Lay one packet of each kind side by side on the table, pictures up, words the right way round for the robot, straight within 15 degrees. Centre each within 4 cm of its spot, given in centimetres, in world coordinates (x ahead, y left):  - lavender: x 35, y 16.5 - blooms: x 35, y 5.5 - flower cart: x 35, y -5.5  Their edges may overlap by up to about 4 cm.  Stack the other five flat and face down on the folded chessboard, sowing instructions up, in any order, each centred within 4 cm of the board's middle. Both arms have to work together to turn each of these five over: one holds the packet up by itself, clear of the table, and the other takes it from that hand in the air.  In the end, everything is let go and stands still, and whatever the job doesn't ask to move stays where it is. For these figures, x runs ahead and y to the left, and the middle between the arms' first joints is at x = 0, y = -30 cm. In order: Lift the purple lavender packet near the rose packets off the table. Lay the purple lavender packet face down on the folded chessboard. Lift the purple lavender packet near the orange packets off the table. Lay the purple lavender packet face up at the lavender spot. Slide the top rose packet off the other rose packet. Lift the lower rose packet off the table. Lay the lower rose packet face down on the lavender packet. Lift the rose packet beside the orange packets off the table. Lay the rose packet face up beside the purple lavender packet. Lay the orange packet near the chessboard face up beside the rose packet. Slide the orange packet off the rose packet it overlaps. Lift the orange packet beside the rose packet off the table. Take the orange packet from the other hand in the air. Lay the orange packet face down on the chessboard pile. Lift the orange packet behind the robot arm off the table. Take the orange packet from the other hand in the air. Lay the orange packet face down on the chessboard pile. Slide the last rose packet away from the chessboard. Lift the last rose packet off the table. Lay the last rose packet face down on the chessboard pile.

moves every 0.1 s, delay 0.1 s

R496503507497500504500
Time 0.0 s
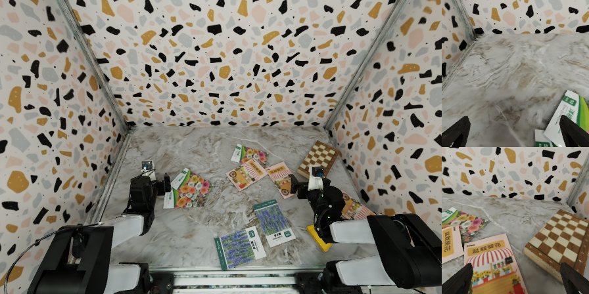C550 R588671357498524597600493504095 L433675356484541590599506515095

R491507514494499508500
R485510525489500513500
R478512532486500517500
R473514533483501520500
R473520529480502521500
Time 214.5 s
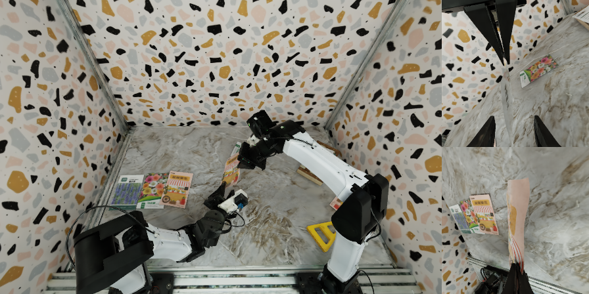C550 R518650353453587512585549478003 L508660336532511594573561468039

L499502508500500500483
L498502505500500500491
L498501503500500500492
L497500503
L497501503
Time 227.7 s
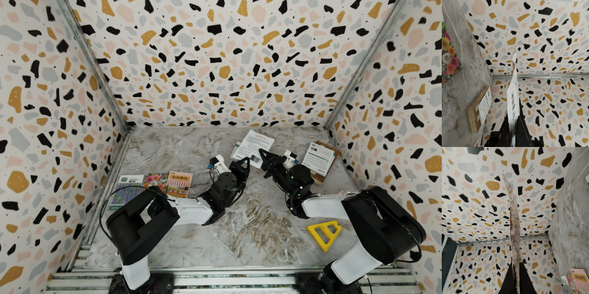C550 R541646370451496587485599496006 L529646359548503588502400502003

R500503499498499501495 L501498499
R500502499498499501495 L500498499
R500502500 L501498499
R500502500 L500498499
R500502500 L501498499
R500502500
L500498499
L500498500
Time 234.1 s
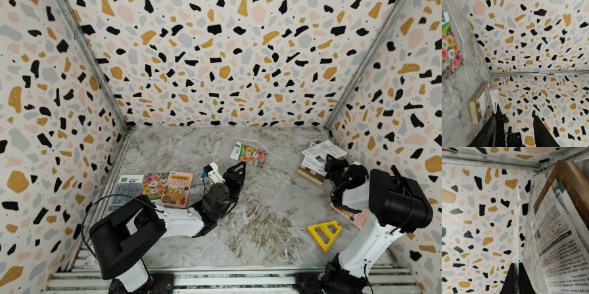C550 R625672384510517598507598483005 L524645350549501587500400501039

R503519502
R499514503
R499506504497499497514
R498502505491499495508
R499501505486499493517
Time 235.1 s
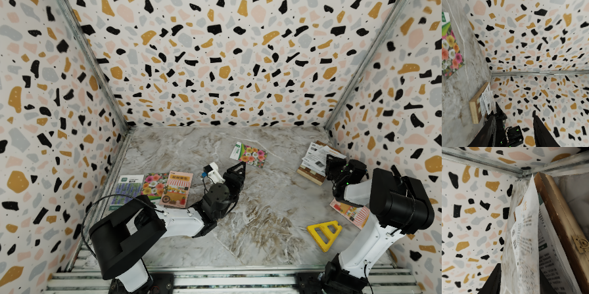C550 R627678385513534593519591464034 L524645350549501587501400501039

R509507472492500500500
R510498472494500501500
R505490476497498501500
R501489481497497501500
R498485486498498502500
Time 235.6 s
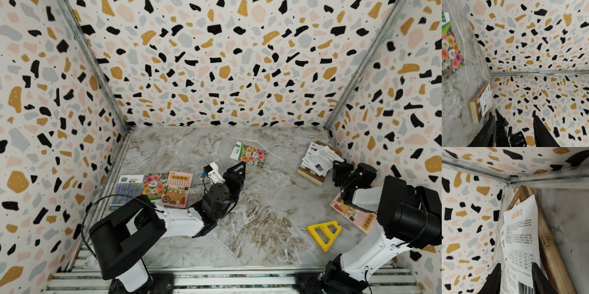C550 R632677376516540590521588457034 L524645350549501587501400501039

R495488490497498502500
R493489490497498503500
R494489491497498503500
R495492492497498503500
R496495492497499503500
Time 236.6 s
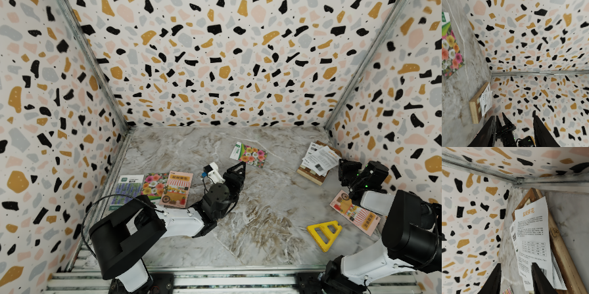C550 R631668372515541590521588457034 L524645350549501587501400501039

R499495498
R499495499
R499495500
R499494500
R500494501
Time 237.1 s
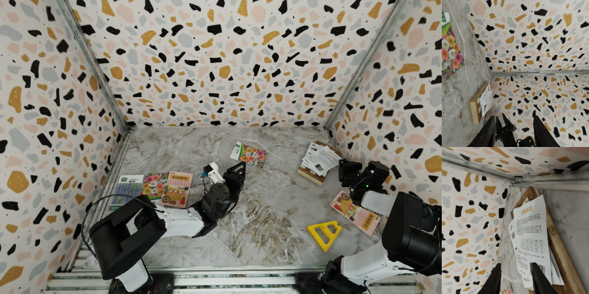C550 R631668371514542589520587456034 L524645350549501587501400501039

R500494501
R500497501
hold
hold
hold
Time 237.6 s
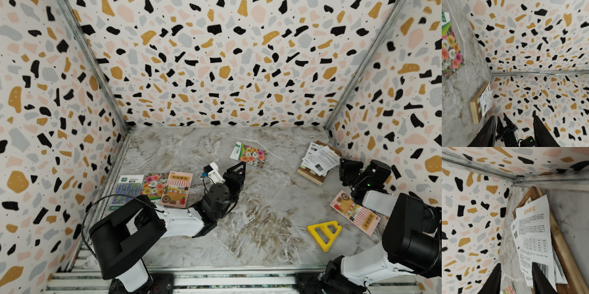C550 R631666371513542590520587456034 L524645350549501587501400501039

hold
R503498501498499496540
R505496502496498492540
R509497502491495486540
R511500500488493482522
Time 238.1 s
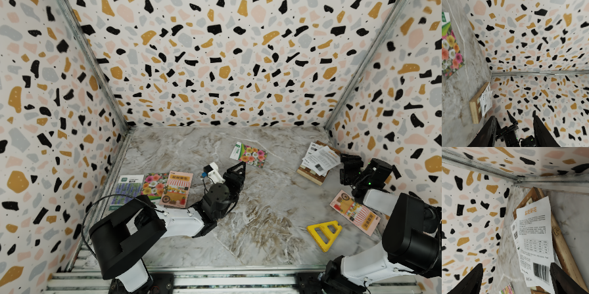C550 R631665372513543589524586455078 L524645350549501587501400501039

R512506497484492480512
R511513494482491480500
R510519492480490480500
R510522490479489481500
R509526489478488481500
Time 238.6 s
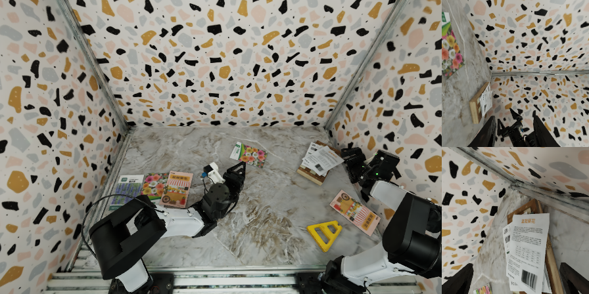C550 R635663373514550585546573449094 L524645350549501587501400501039

R509529489477487482500
R507531487476486483500
R507531486476485484500
R506530485477485485500
R506530484477484485500
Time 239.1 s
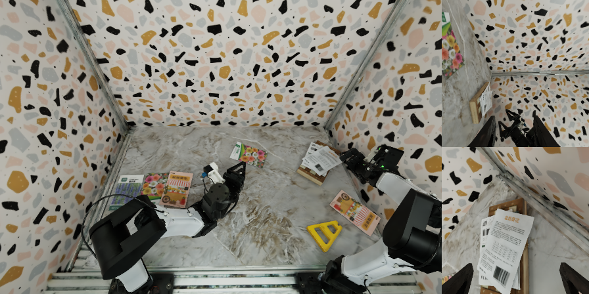C550 R638666371515565575571546446094 L524645350549501587501400501039

R504530483477483487500
R504529482477482487500
R503527481477481488500
R502527480477481489500
R501527479477480490500
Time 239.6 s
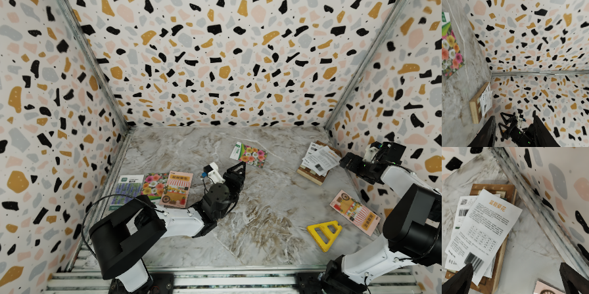C550 R641670368513576564586523454094 L524645350549501587501400501039

R501527478477479491500
R500527476477479493500
R499526475477478493500
R497525475477477495500
R496525474477477496500
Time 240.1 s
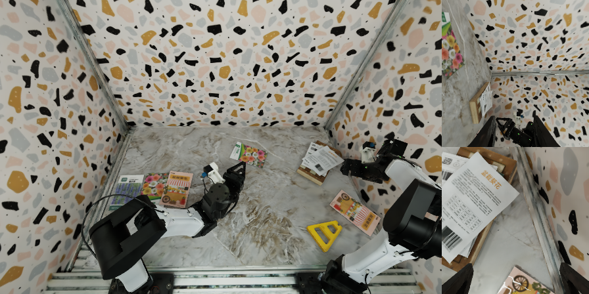C550 R643673363511587548597501476094 L524645350549501587501400501039

R496524473478477497500
R496524472478476498500
R495523471478476499500
R494522471478475500500
R492521470478475501500
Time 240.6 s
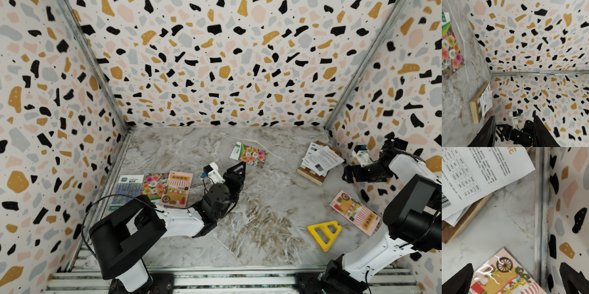C550 R644676357506594533600492505094 L524645350549501587501400501039

R492521469479475502500
R492521469479474504500
R491521468479474505500
R491520468479474506500
R489520467479474507500
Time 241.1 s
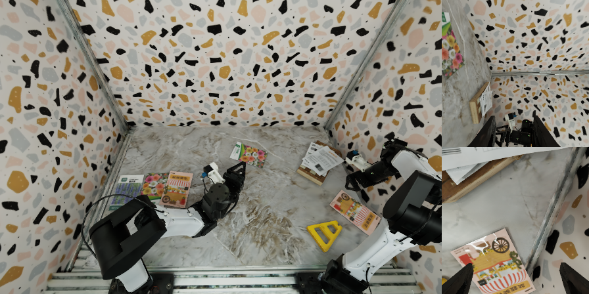C550 R644678350500599517593494535094 L524645350549501587501400501039

R489517472483481507500
R489517473484483507500
R489517474485485508500
R490517476485486508500
R491516477486488508500
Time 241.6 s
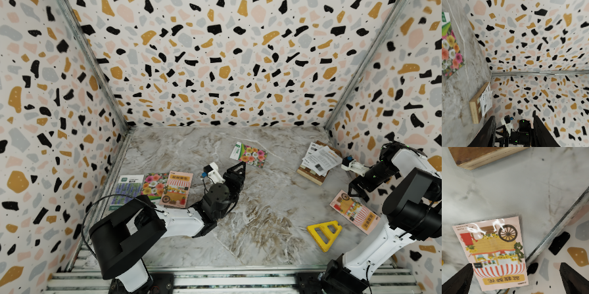C550 R644680346496600505583501556094 L524645350549501587501400501039

R490516478487490507500
R490516478487490507500
R490517478487491508500
R490517480488493508500
R490515482489495507500
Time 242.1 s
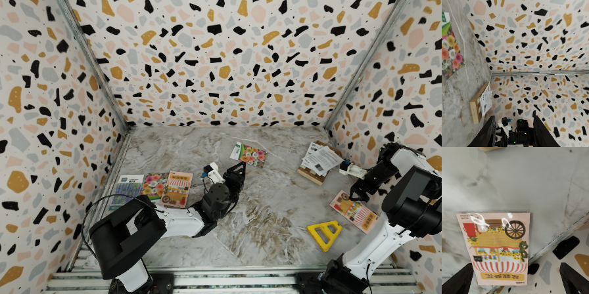C550 R644682343493600498576507565094 L524645350549501587501400501039

R491512484491497506500
R491510485491498505500
R491510485491499505500
R491510485491499505500
R492509487493500505500
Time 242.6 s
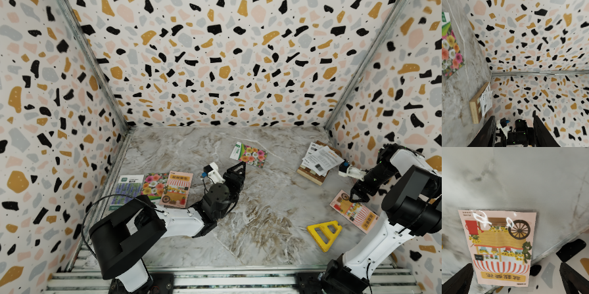C550 R643684341491599494574511567094 L524645350549501587501400501039

R494506491495500503500
R496502494497500502500
R497501496
R498502498
R499502499
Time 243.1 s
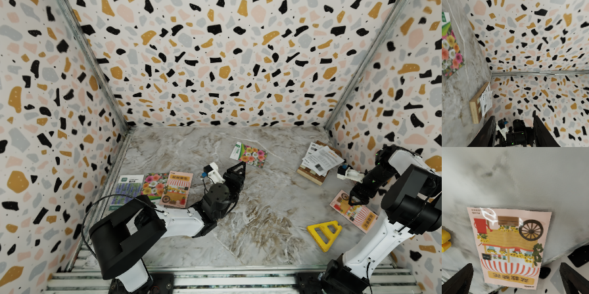C550 R642685339488599489573516566094 L524645350549501587501400501039

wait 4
R500512500
R501524500
R501530501
R503530503
R505521506503501498500
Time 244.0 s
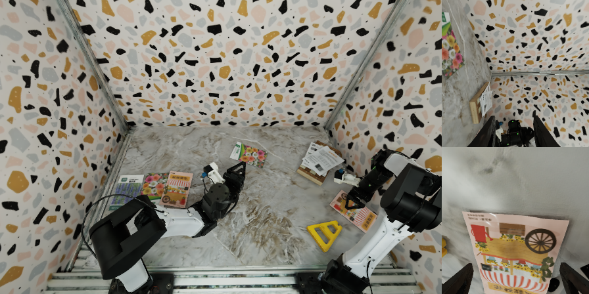C550 R640692337485598486573520566094 L524645350549501587501400501039

R506514508504501497500
R506512508504501498500
R505511506503501498500
R505511506503501498500
R505510506503501498500
R504510505503501498500
R503509504503501498500
R500509502503501498500
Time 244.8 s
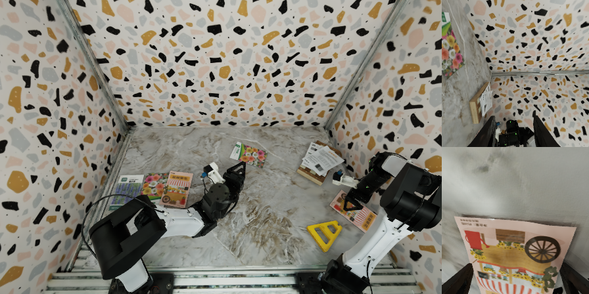C550 R640694337485598486573520566094 L524645350549501587501400501039

R497509499503501498500
R495509498503501498500
R492508495
R493507494
R491507492500501500500
